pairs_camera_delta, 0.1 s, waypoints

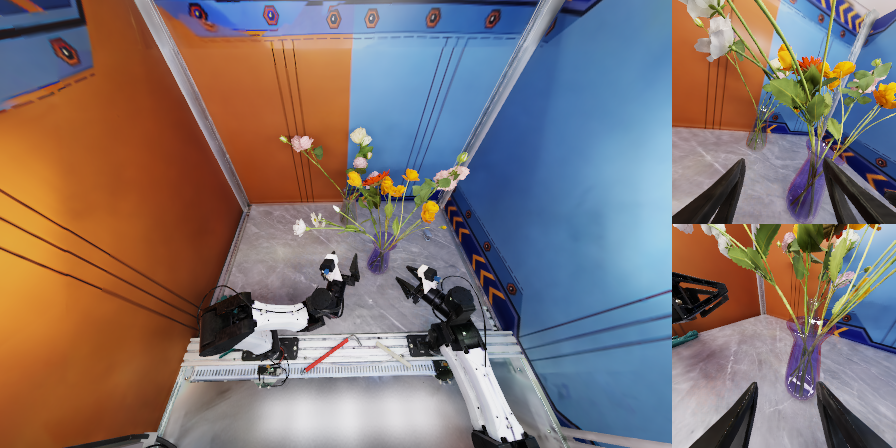R 245 180 733, -66 -53 54, 75 -53 41, 61. L 29 111 705, 26 -84 47, 91 6 -41, 79. Camera 878, -1 -64 -77

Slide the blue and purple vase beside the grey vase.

R: position x=+2 y=-8 z=+27 rotation rx=-0.9 ry=+9.2 rz=+11.1 grip=+14 | L: position x=-34 y=+13 z=+16 rotation rx=-2.1 ry=-2.9 rz=+10.1 grip=+1
